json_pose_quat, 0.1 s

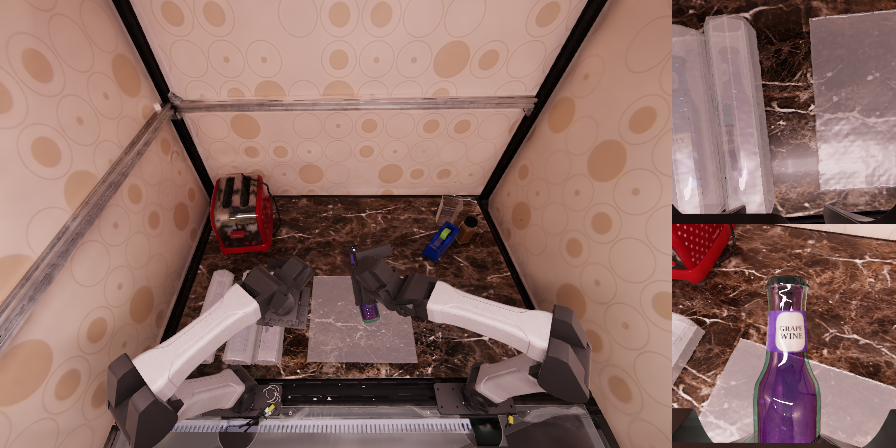R 240 -19 147, 67 29 -69, 33 -94 -8, 46. L 147 190 138, 29 0 -96, -9 -100 -3, 68. Camera -125 62 876, 64 -1 -77, -1 -100 0
{"right": {"position": [0.240, -0.019, 0.147], "rotation": [0.101, -0.908, -0.138, -0.382], "gripper": 0.046}, "left": {"position": [0.147, 0.190, 0.138], "rotation": [0.008, -0.988, 0.049, -0.145], "gripper": 0.068}}

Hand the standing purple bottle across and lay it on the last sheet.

{"right": {"position": [0.230, -0.013, 0.129], "rotation": [0.069, -0.956, -0.056, -0.281], "gripper": 0.025}, "left": {"position": [0.135, 0.198, 0.127], "rotation": [0.005, -0.992, 0.007, -0.124], "gripper": 0.069}}
